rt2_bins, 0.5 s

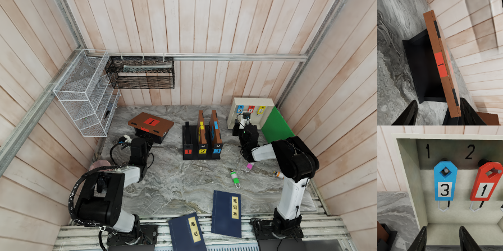R 516 -230 127, 98 -6 -17, -6 -100 2, 42. L 410 285 121, 92 6 -40, 38 -44 81, 53. Camera -106 90 878, 62 -3 -78, -4 -100 1

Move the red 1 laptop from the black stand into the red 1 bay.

0 129 128 124 129 122 128 140 146 126 117 104 124 144 111
